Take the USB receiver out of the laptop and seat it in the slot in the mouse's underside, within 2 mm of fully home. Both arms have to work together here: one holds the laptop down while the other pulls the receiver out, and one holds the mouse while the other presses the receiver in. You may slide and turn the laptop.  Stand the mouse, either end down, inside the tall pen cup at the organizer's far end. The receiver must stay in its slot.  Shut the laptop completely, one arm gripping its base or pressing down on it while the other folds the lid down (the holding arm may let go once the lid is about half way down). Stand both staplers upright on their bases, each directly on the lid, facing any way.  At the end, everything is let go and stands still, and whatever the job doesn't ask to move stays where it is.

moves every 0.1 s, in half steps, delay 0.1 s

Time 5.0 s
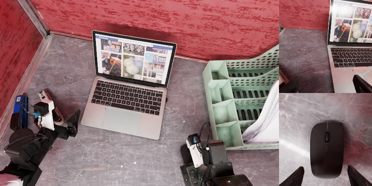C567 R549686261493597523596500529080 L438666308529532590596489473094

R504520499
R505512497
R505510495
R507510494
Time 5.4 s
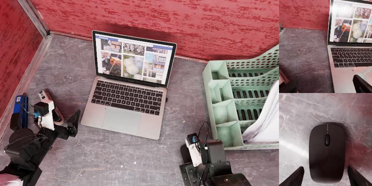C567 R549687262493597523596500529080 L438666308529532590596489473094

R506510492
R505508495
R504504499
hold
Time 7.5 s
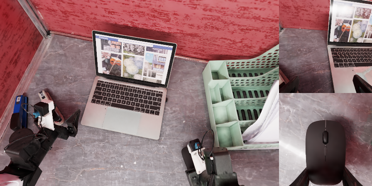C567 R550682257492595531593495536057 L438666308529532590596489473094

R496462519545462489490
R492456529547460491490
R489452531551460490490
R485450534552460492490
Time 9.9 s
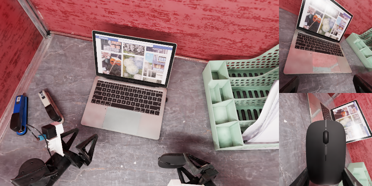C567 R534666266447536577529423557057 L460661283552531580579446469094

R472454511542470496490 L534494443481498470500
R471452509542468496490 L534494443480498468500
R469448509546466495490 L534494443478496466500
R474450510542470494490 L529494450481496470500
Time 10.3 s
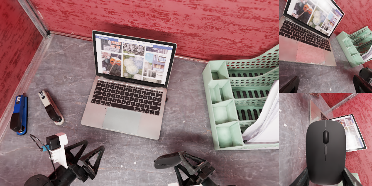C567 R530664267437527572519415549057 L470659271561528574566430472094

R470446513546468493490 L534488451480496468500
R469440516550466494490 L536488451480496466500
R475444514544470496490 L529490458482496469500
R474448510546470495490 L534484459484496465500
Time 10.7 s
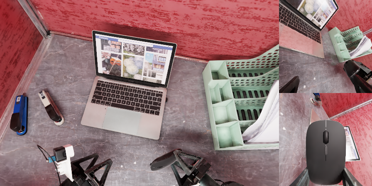C567 R527662268429520567513409540057 L476659262567527569556421476094

R473446506550466494490 L540476460482494459500
R477454507542472494490 L534476469485494464500
R477454505544470494490 L539472472485496460500
R474452504548466493490 L545464475483494453500
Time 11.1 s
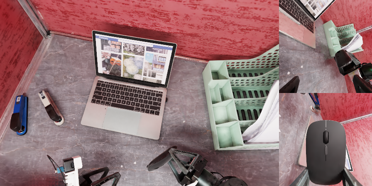C567 R523659269421512561507404528057 L482658256571524567545412484094

R473454506552462492490 L561464471481498447500
R474458504552460492490 L572456473480500441500
R482464500542470494490 L576440490481498435500
R488470495530480495490 L582426499482500430500
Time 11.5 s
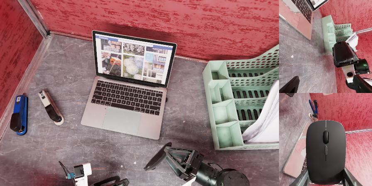C567 R520655271413504548501401510057 L492661250575520563531405494094

R496478493520488497490 L579428514485500438500
R499482496516494498490 L569436523490500449500
R502482500514496499490 L557444526493502461500
R502486501512496499490 L547454526497502472500
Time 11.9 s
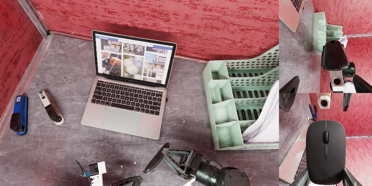C567 R519653270411502545500400504057 L504656253577507563508400501094

R503488503508498500490 L538466524500502482500
R501492504 L533476519499504488500
L528482514500504492500
L524484513501504494500
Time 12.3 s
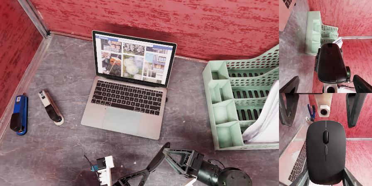C567 R519652270410500544500400500057 L507654256578504563504400502094

L523488511
L524490513
L524490513
L521490510
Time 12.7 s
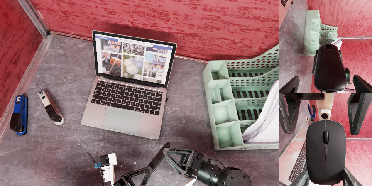C567 R519652270410500544500400501057 L510653258578503563503400501094

L516490507
L511494504
L509496504
L509496504
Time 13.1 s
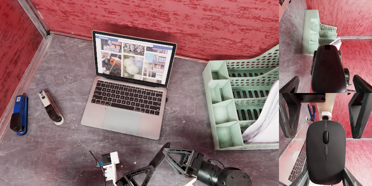C567 R519652270410500544500400500057 L510653258578503562502400501094

L509494504
L509496504
L506498501
hold
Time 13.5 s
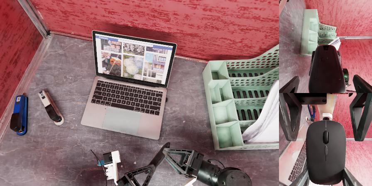C567 R519652270410500544500400500057 L511652258578502562501400501094

hold
hold
L500500500500500500492
L500498502500500500492
L500498502500500500484
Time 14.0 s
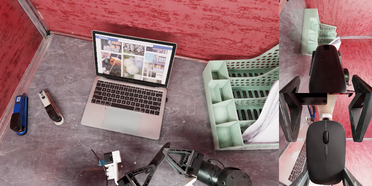C567 R519652270410500544500400501057 L511652258579502562502400501087

L500498502500500500484
L500496502500498500484
L500496500500498500484
L500496500500498500484
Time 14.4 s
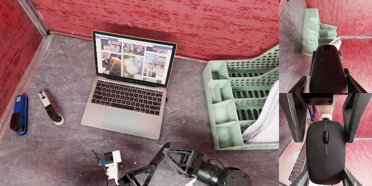C567 R519652270410500544500400501057 L512652259579503562502400501059

L498496500500498498484
L498498500500500500485
L498498499500500500486
L498498499500500500492
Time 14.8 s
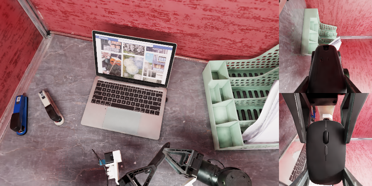C567 R519652270410501544500400501057 L512652259579502562502400501055

L498498500500500500492
R500498500502500500520 L498498500500500500492
R500498500502500500520 L500498498
R500498500500500500514 L498496500
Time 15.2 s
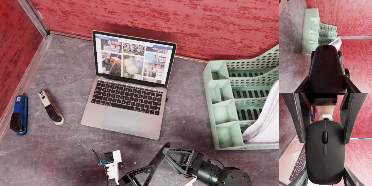C567 R519652270410501544500400501075 L512653259579504562504400502055

L500490500
L500486498
L500486500
R520500489 L500488500
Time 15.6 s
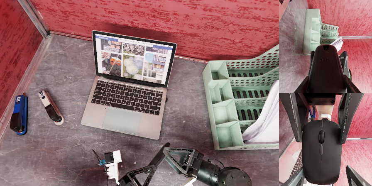C567 R519652270410501544500400501075 L512653259579504562504400502055

R538500479 L500492500
R560500474491502498500 L499494496508504500490
R566498468484504500500 L501492494515508505490
R556494477471506499500 L500492490527516512490
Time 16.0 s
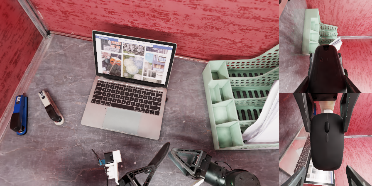C567 R528652269412502547500400505075 L512652258579502561503400500055

R546502487459508499500 L499496488537520518490
R536512498449510500500 L499500486544524522490
R532518507444512499500 L500500482547528524490
R530522515440514500500 L501506479549530525490
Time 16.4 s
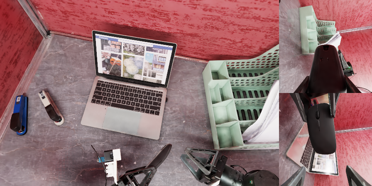C567 R535649270415511551500402521075 L511651258584500554510402484055

R527526518438516500500 L501512477549532525490
R524528523438520498500 L503514477549532525490
R522528524438522498500 L503520477549532525490
R517526527439522496500 L503528477547532526490
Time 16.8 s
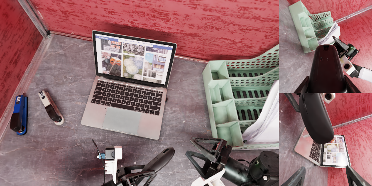C567 R539650275419525553503411546075 L511652257590499543517409462055

R513526528439522496500 L501534477548534528490
R509532531439522496500 L499542478548534528490
R503544530434524499500 L498546476548534528490
R495552530432522500500 L498552476546534530490
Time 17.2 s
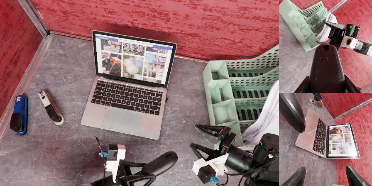C567 R541650283426539555507423564075 L510654256595501530519421441055

R493552530434524497500 L496554476546534530490
R491552533436524497500 L497558478546534530490
R489554531436524497500 L497562480544534531490
R486560530436524497500 L499564480544534531490
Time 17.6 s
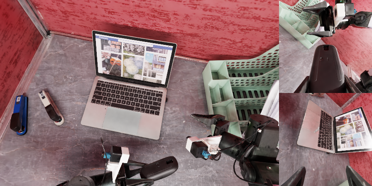C567 R540654291432554550514442580075 L509658254598506518518439423055

R484564526435522495500 L500562484544534529490
R479570523435522495500 L501560485544536529490
R476574520435522493500 L501562487544536529490
R475584514435520493500 L499564488544536529490
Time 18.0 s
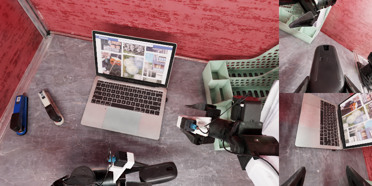C567 R536662300439569539522467592075 L509663253599516505511461409055

R474590510435520493500 L499564486542536529490
R472598504437520492500 L497566486541534527490
R471598499439518492500 L497564486539534528490
R479578489449512493500 L495554487528528522490
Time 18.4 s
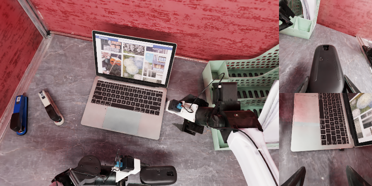C567 R532674305444579526529490595075 L509669253596526496501482402055

R487550480464508494500 L495554489528528522490
R496528474476504495500 L495554489530530524490
R498514476485502497500 L498560490527526520490
R496512482489500498500 L496564491518522516490
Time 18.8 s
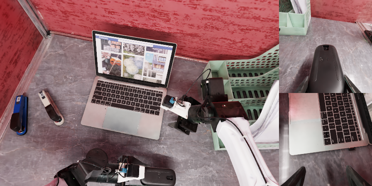C567 R532678304446582520532498595075 L509673253594534491492497400055

R494510485492500500500 L493570489510516514490
R495510487492500500500 L493560489503512512490
R495508489494498499500 L496546493501510506490
R496508491 L499536494500508502490
